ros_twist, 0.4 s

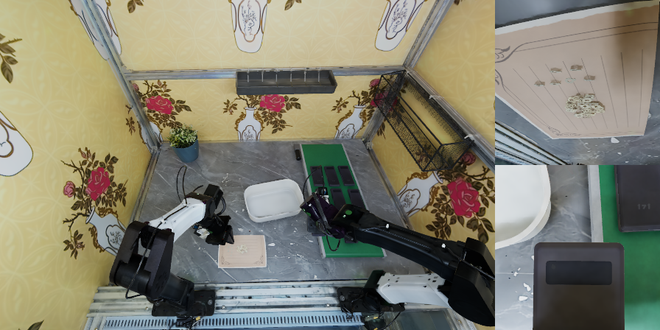R 236 -162 122, 51 -7 -86, -8 -100 3, 47. L 187 155 71, -18 -45 -87, 96 -28 -5, 3. Camera -119 85 871, 64 0 -77, -2 -100 -2

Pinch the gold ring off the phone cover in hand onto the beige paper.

right_twist: {linear: {x: 0.009, y: -0.102, z: -0.021}, angular: {x: 0.00, y: -0.01, z: 0.02}}
right_gripper: {position: 0.003}
left_twist: {linear: {x: -0.056, y: 0.034, z: -0.051}, angular: {x: 0.15, y: -0.03, z: 0.00}}
left_gripper: {position: 0.000}
